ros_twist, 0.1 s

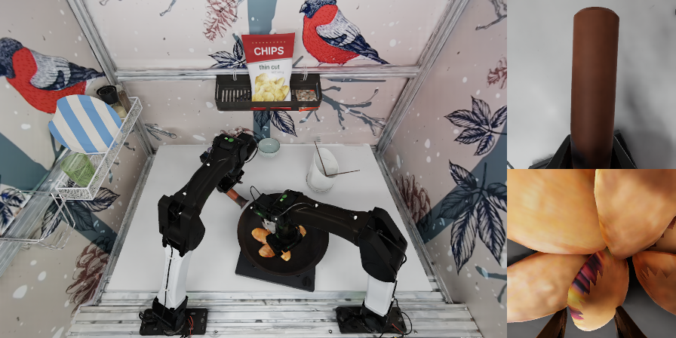R 190 -43 82, -16 -2 -99, 53 -85 -7, 43. L 390 162 182, 19 29 -94, 80 -60 -2, 31. Camera -119 51 884, 64 0 -77, -1 -100 -1

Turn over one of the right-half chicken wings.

right_twist: {linear: {x: 0.000, y: 0.000, z: 0.000}, angular: {x: 0.00, y: 0.00, z: 0.00}}
right_gripper: {position: 0.042}
left_twist: {linear: {x: 0.000, y: 0.000, z: 0.000}, angular: {x: 0.00, y: 0.00, z: 0.00}}
left_gripper: {position: 0.025}
